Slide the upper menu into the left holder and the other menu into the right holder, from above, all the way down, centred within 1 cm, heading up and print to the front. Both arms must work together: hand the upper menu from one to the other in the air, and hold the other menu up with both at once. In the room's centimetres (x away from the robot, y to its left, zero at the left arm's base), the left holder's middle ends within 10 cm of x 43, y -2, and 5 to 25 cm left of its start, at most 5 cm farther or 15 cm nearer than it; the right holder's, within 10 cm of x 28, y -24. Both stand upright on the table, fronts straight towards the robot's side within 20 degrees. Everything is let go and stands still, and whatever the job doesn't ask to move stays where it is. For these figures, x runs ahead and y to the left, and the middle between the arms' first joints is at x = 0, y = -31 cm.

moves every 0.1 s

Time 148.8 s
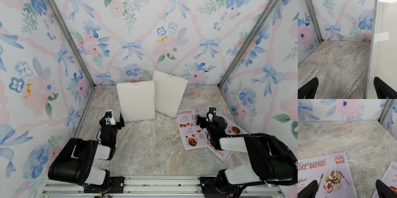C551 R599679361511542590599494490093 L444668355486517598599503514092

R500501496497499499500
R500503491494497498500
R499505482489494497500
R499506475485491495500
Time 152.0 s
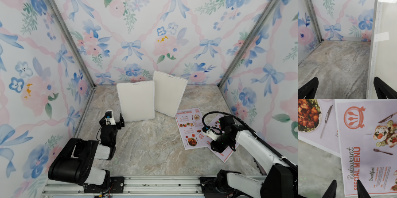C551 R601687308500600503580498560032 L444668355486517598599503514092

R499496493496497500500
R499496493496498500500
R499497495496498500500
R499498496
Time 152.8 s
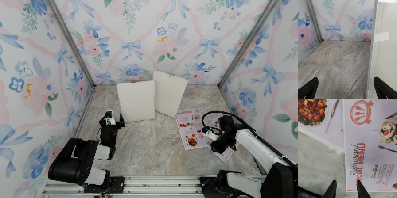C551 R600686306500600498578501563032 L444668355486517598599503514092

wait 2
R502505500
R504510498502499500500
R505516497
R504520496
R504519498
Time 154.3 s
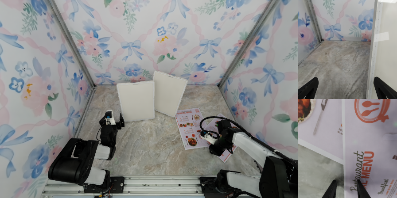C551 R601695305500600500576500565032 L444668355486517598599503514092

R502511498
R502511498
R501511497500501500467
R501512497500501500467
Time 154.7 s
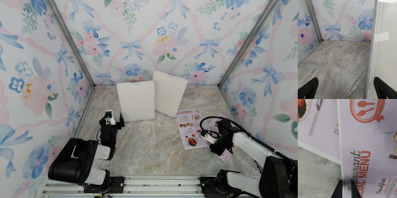C551 R601696306501600500576499565011 L444668355486517598599503514092

R498512494499500502486
R501511496499501500492
R501511496499501500492
R501511496499501500492
R501510496
R501510496
R501510496
R502510496
R502510496
R501510496
R500500500500500500492
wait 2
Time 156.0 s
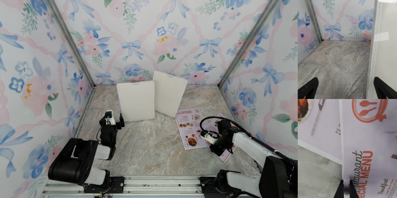C551 R601696306500600500576500565008 L444668355486517598599503514092

hold
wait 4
R501495501501497500492
R500489502501494499492
R500475503502491498492
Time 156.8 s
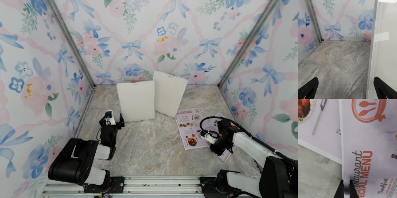C551 R601694306501600501575499567008 L444668355486517598599503514092

R500461504503489498492
R500459501502489498492
R499458498500489497492
R498460494498489497492
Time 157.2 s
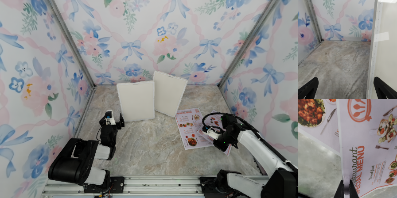C551 R602683310503600508569492572008 L444668355486517598599503514092

R498459493498489497492
R499456495499490497492 L504499501500501500500
R499455495499490497492 L507498501501503500500
R499457496499490497492 L510497502501504499500
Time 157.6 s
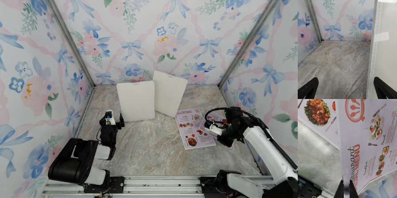C551 R602667313506599512560487579008 L444668355486517598599503513092

R499457496499490497492 L516494503502506499500
R499458497499490497492 L523491504502508499500
R499459498499490497492 L525489505503510498500
R499461500500490497492 L529486506504511498500
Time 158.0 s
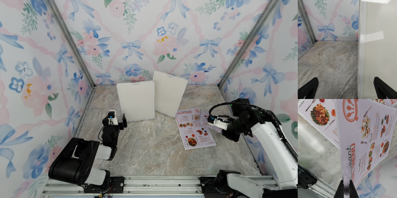C551 R603653316508598517552481583008 L450668355494517598600502506092

R499461500500490497492 L532482506505512497500
R499462501500490497492 L534481505505513497500
R500461504502490496492 L534480505505513497477
R500462506503489495492 L534481504505513497477
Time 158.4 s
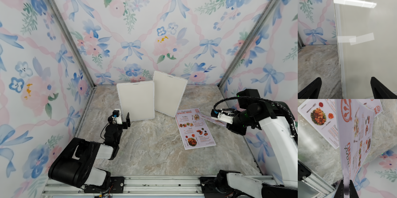C551 R603641319509597522545476586008 L459665356505514599600501495082

R500463506505489495492 L535482503505513497488
R500463509506489495492 L536482502505514496500
R500464513507488495492 L536481502505515496500
R500468514507488495492 L534481503505514496500
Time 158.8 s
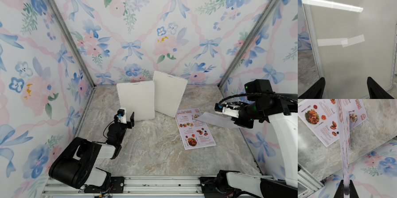C551 R604626324511593534533464588008 L470661356520510597598499480070

R500471520507486496492 L538480502505515496500
R500472524508484496492 L544480501505517496500
R500481519505487497492 L534485501504513497500
R499489516503488499492 L535486500503514497500
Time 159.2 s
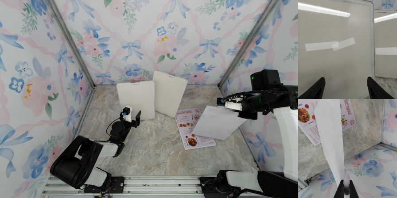C551 R604618331511590542519457588008 L481656356534505594594497466070

R499494515502490500492 L538485499504515497500
R499496512502492501492 L532486500504513497500
R498497508502501504492 L536486499504515497500
R497498505503508507492 L538484498504516497500
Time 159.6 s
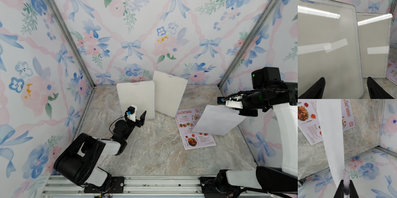C551 R604618334509590542514457589008 L491654356546503589589496454070

R497497504503509507492 L532483499504513497500
R498497504503514510492 L536481498505515496500
R498497504504519512492 L538484497505516496500
R498498503503516510492 L532487498504513497500
